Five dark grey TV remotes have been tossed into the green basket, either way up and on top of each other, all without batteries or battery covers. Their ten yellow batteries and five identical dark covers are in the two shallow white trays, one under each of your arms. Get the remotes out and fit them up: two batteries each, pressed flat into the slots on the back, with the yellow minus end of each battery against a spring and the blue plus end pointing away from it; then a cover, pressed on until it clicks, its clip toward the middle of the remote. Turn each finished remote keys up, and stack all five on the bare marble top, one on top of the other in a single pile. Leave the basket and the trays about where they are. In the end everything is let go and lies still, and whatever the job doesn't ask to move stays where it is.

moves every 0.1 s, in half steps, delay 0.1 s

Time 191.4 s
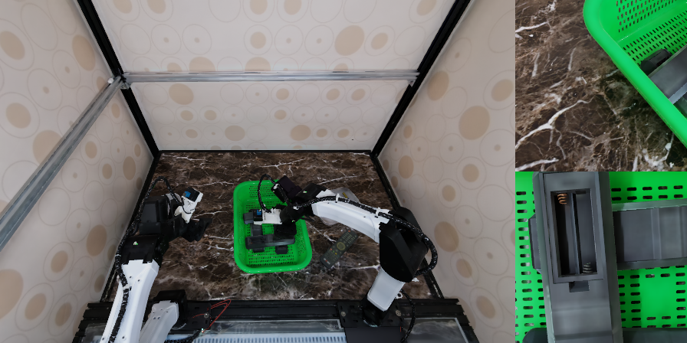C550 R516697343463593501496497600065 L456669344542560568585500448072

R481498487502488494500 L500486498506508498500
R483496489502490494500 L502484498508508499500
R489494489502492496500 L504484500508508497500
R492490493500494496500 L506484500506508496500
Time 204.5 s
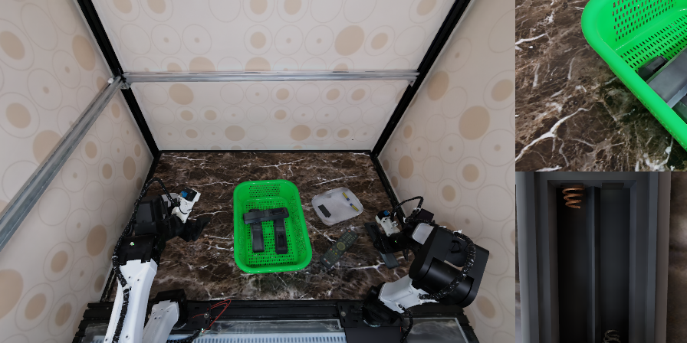C550 R622721342492594532598501520048 L456668344545558568583501445072

hold
hold
hold
R498496500500500500490
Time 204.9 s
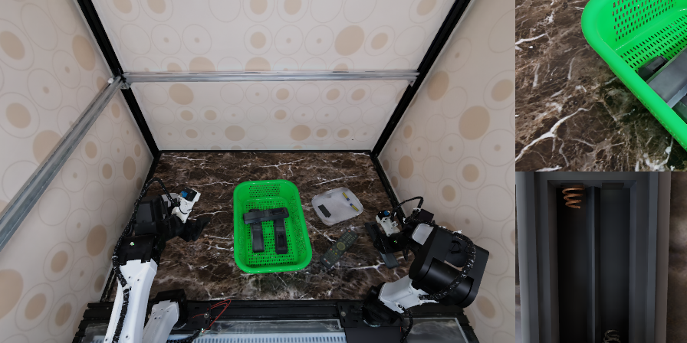C550 R623721342493594533598501520048 L456668344545558568583501445072

R498492498
R498492498
R498492498
R498492498498498500520
R498492498498498500520
R498492498498498500518
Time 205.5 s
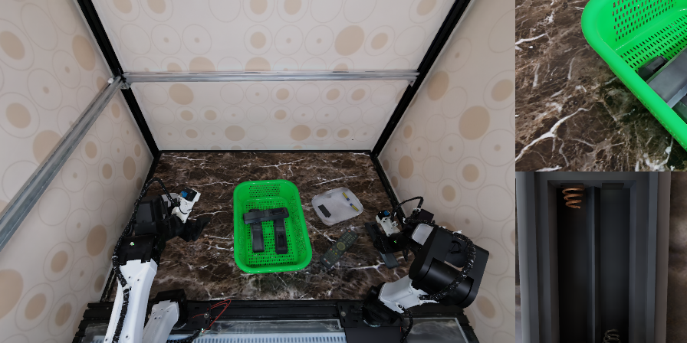C550 R622721342492594533598501520065 L456668344545558568583501445072

R502492500
R502492502
R504494504
R506482506
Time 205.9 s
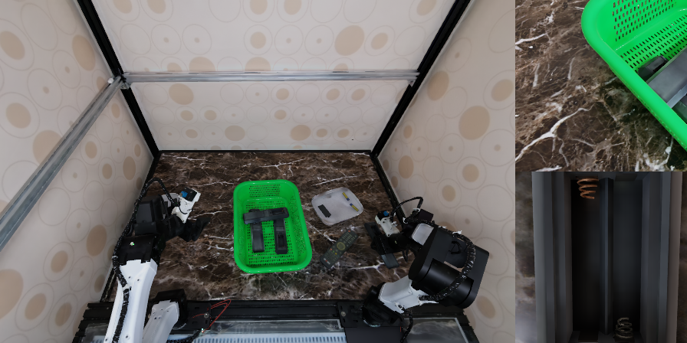C550 R621721341491595531598502520066 L456668344545558568583501445072

R506470506
R504468506
R502472502
R500470500
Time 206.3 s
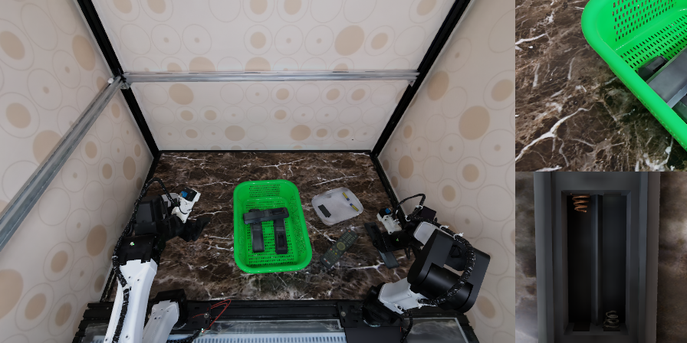C550 R622716342493594533598500520066 L456668344545558568583501445072

R498464498
R498450504
R495442508
R486446529498498502500
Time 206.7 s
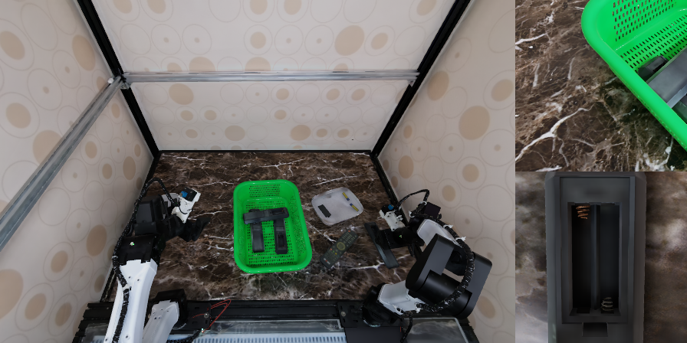C550 R623709343493594533598500521066 L456668344545558568583501445072

R477456544496496502500
R469474562494496502500
R469492570492498503500
R473504570490500503500
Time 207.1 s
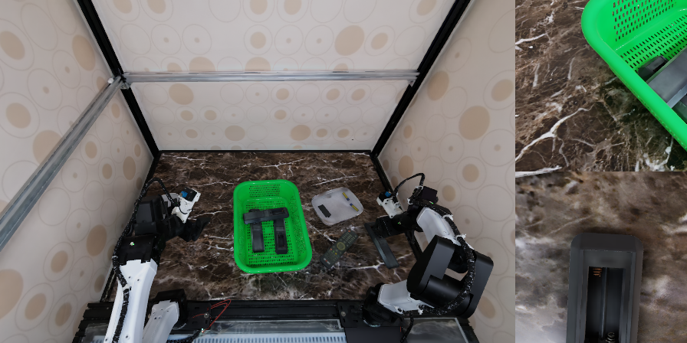C550 R618701353492594533596499527066 L456668344545558568583501445072

R474504574492502501460
R476502578494502500460
R476502582494500500475
R486506557496502500495
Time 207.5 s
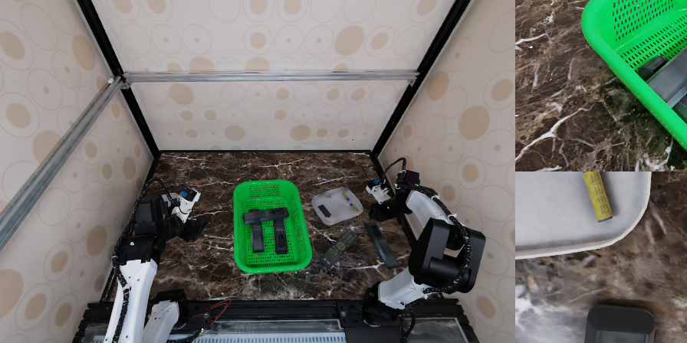C550 R613700366491595530595499531025 L456668344545558568583501445072

R486506557496502500500
R481506561494500500500
R476504582
R481508561
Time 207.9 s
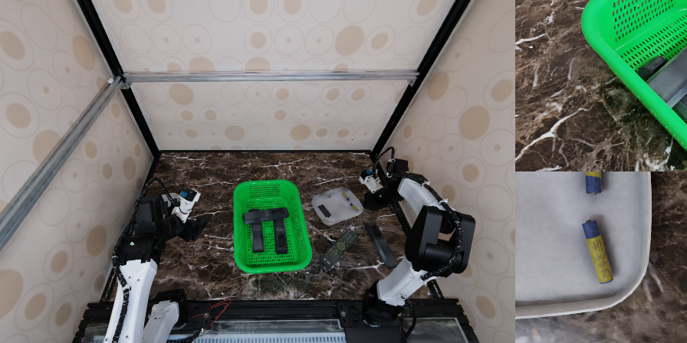C550 R609698377491595529594498533023 L456668344545558568583501445072

R484516551496500500500
R487518545494500500500
R484518555
R484520551496500500500
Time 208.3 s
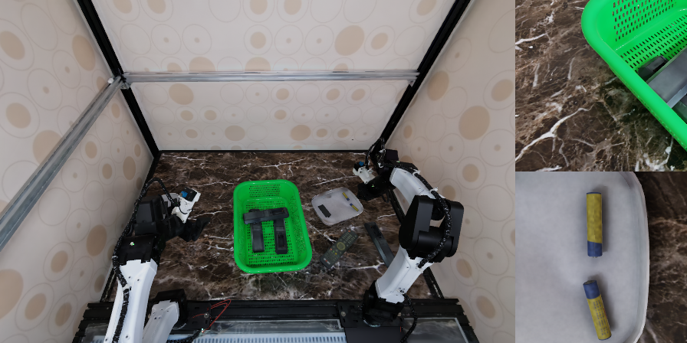C550 R606698386491595529594498535023 L456668344545558568583501445072

R492520529
R496522524
R496526522496502500500
R494526526
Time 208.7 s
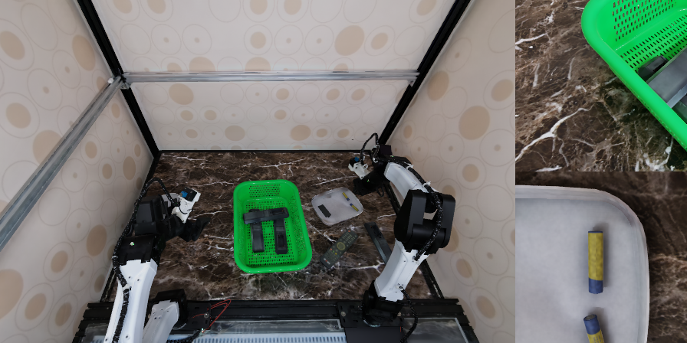C550 R605699390491596528593498536023 L456668344545558568583501445072

R494528524
R496526524496500500500
R499524520
R499526516
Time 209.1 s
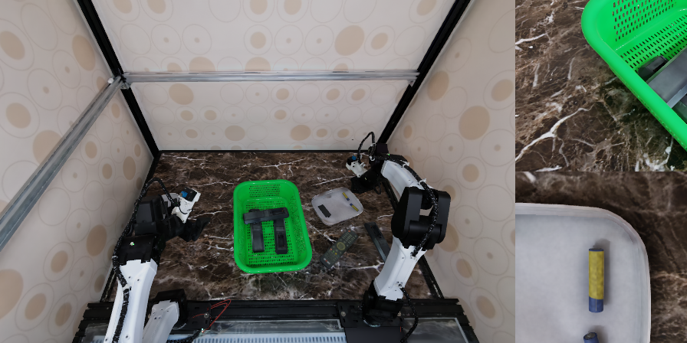C550 R604700393491596527593498537023 L456668344545558568583501445072

R499532510
R499532508
R501530508
R501526508
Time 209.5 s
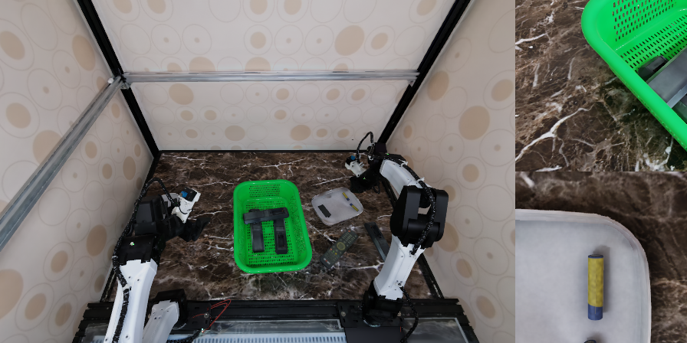C550 R604701393491596527593498537023 L456668344545558568583501445072

R501526508
R501526508
R501526508
R501522508
R500514506
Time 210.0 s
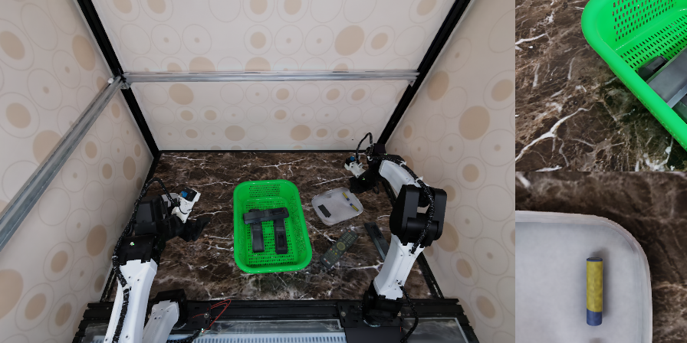C550 R604704393491596526593499536023 L456668344545558568583501445072

R500506504
hold
hold
hold
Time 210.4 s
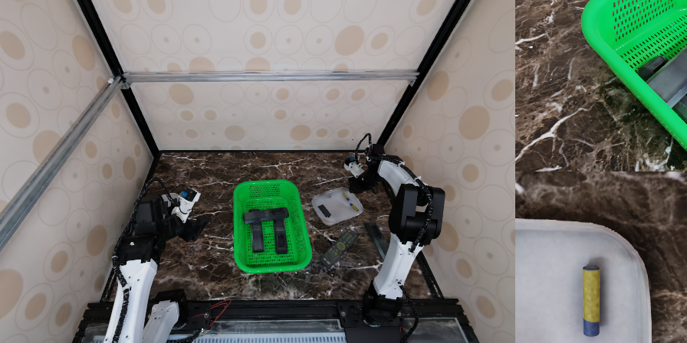C550 R604704394492596527593498536023 L456668344545558568583501445072

R500502496
R500502496
R500502496
R500502496
R500502496
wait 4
R500510500
R498522500
R498542500
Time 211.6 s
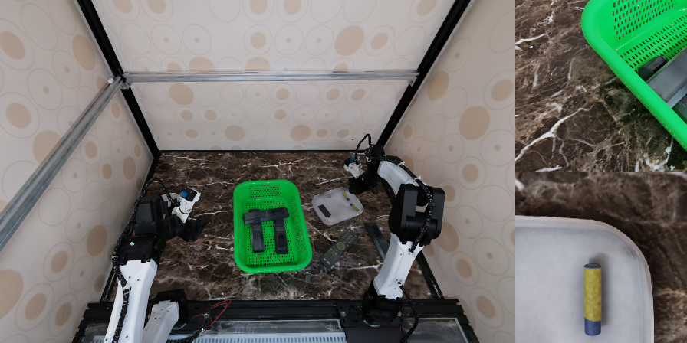C550 R604705393492596525593499536023 L456668344545558568583501445072

R498552504
R497552508
R499544514502500500500
R499532516
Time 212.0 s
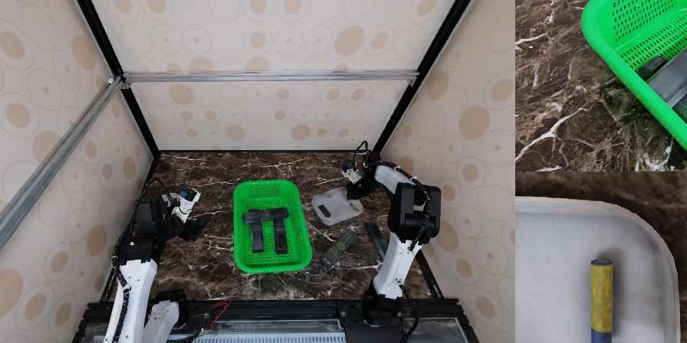C550 R603714392491597523593500536023 L456668344545558568583501445072

R499524516502500500500
R499520512
R499516510
R497514510
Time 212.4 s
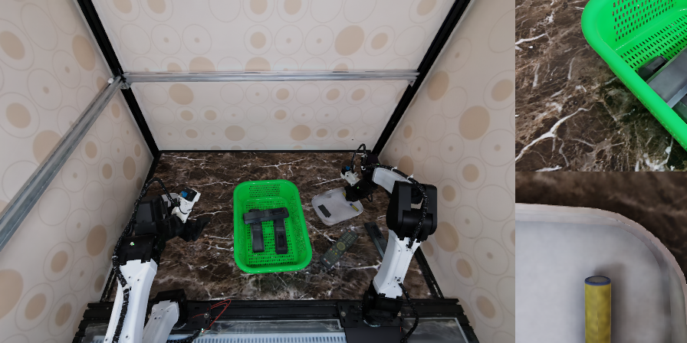C550 R603718393491597523593500536023 L456668344545558568583501445072

R497514508500500500500
R498516506
R498516504
R498512506
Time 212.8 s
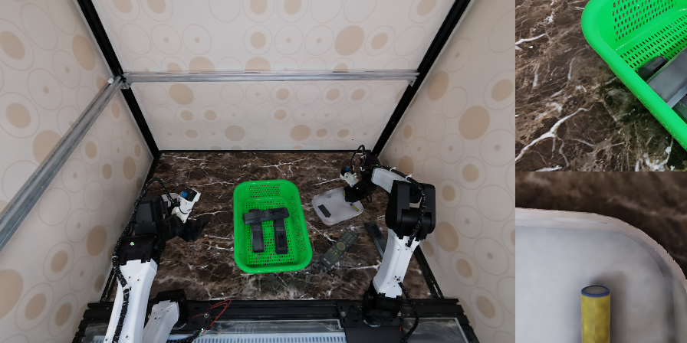C550 R603720393491597522593501536023 L456668344545558568583501445072

R497506508
R498506506
R498506504
R498504504
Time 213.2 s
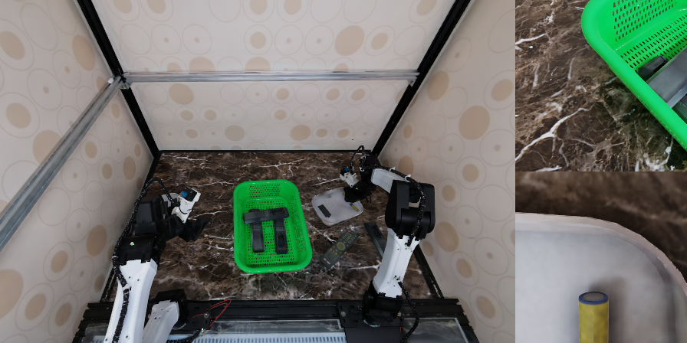C550 R603720393491597523593500536023 L456668344545558568583501445072

R498504504
R498504504
R498504502
hold
R500500502500500500478
R500500500500500500478
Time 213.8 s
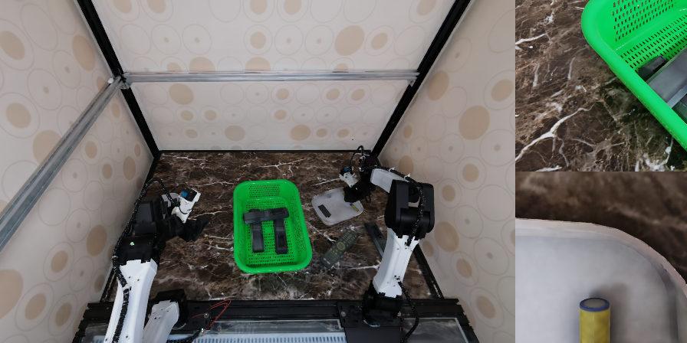C550 R603720394491597523593500536009 L456668344545558568583501445072

R500500500500500500492
R500500500500500500492
R500500500500500500492
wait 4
R500488500
R500476500
R500470500
R500466500
R502452502
